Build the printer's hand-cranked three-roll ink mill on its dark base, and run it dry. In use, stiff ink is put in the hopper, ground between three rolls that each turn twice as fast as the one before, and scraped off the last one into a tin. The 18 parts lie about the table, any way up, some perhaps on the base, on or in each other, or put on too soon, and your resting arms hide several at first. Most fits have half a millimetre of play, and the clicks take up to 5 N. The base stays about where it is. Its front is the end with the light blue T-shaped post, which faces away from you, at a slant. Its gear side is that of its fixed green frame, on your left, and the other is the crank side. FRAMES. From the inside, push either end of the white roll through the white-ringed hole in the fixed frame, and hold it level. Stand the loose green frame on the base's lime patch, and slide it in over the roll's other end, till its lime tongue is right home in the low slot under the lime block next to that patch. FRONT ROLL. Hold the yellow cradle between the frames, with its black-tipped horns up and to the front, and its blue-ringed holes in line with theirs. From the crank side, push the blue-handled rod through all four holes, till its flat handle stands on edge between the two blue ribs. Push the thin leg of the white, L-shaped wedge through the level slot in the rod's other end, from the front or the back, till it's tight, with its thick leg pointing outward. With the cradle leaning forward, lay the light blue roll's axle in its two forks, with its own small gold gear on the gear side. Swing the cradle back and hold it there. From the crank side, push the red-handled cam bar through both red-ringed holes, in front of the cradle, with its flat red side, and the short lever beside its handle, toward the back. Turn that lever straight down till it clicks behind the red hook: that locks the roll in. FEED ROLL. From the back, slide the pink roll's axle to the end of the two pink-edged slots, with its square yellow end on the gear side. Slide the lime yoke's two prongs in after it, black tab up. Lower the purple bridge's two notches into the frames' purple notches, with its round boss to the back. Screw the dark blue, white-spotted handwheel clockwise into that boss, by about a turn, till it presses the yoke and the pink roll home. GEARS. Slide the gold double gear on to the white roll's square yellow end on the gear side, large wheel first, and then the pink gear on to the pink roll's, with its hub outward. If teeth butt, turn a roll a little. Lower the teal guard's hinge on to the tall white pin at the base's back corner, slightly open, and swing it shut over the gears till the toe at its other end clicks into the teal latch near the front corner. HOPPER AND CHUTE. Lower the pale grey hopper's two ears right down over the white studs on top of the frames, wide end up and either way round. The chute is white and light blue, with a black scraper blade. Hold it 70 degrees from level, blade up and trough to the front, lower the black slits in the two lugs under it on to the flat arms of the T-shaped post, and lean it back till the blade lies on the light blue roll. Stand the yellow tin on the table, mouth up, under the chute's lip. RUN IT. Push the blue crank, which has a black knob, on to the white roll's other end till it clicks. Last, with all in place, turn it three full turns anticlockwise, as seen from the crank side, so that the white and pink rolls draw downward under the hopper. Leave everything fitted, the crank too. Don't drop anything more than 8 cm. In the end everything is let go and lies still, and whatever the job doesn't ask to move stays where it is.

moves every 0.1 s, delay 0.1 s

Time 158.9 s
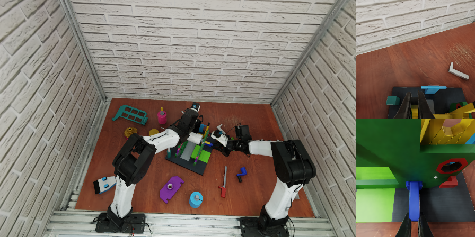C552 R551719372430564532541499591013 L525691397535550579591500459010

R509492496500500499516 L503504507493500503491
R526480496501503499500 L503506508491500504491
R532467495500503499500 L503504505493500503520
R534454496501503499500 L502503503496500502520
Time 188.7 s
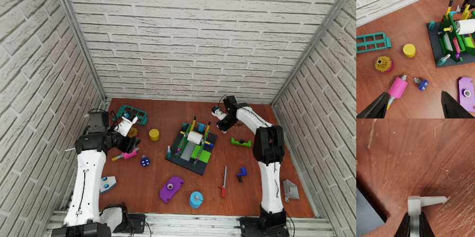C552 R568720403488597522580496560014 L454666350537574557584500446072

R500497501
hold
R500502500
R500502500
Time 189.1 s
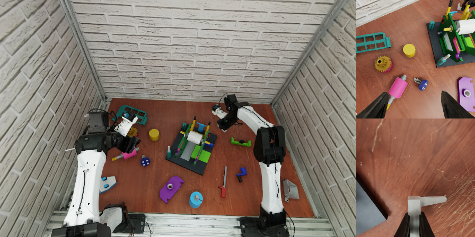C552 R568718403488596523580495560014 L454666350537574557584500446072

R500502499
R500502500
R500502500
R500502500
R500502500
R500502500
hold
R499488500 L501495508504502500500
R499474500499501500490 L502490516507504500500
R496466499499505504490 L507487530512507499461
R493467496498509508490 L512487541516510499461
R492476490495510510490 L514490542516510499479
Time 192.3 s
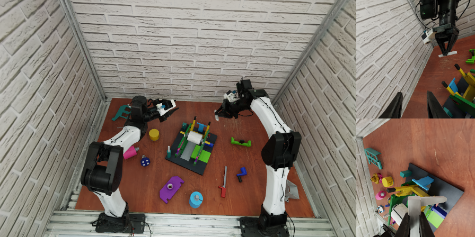C552 R552681398439576522577564492014 L502658391586506551539555427034

R485471487483512521490 L540504482525515495500
R486473487483512520490 L539506478524514495500
R487475487483511519490 L539508477523513495500
R489480489486508515490 L529507481518509496500
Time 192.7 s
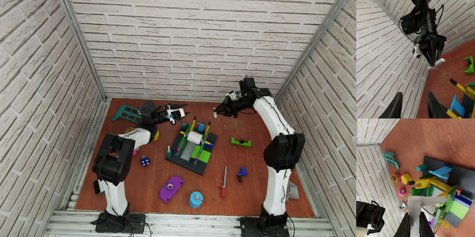C552 R548673395428567520562574473014 L516659386593492535530569434034

R489478490486507515490 L528503489514506497500
R489479491486507515490 L528500497510502497500
R491480492488506513490 L524498502507500498500
R489478491488506514490 L515501504504499498500
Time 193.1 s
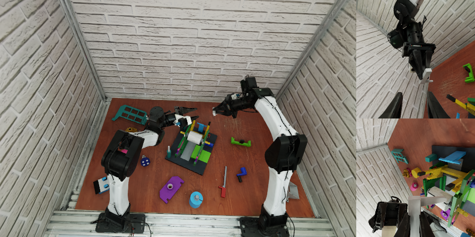C552 R546668393422560517550576459014 L526659381596486523525577441034

R488478491488505514490 L504504506501497499500
R488481492489504513490 L500506508500496499500
R486488494491503510490 L499507508499496499500
R485495496494502507490 L499507508499496499500
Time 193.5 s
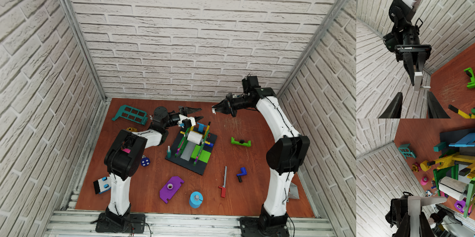C552 R544662391416553516539576448014 L530658380597485520524578443034

R486499497496501506490 L499507508499496499500
R485499497497500505490 L499506507499496500500
R484498498498500504490 L499503505499497500500
R484497498499499504490 L499501502
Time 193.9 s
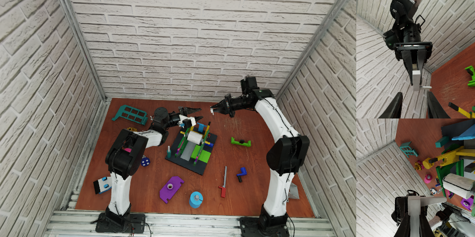C552 R541663391415550515534575443014 L529660382596484523526578443034

R486498498499499503490
R489500497
R492500497
R494501498
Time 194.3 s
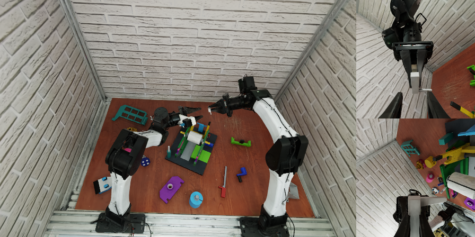C552 R539662391414549515533575443014 L529660382596484524527578443034

R495501497
R495500497
R495501497
R495499497
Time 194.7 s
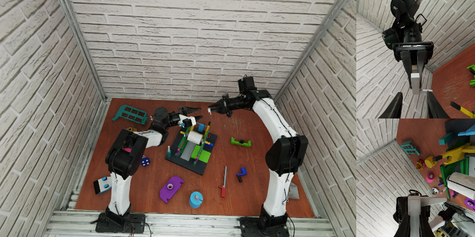C552 R538663391414549515533575442014 L529660382596484524527578444034

R496498498
R498497499
R500497500
hold
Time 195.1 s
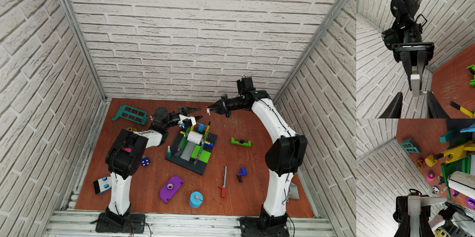C552 R537662391413548514532575443014 L529660382596484524527578443034

hold
hold
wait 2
L506496501
L511494502500500499500
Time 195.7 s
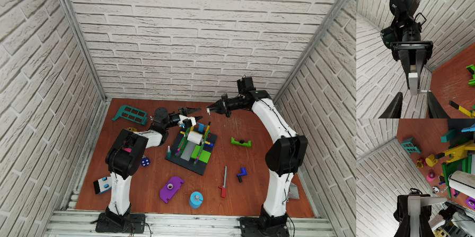C552 R537662391413548514532575443014 L529661382596485524527577443034

L514492503
L513490505
L512492506
L510495508500498498500
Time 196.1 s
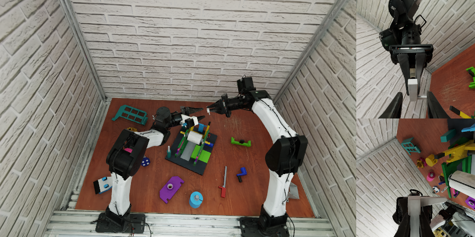C552 R537662391413548514532576443014 L532659382596485523526577442034

L510497509
L510499509
L510498508
L509498508
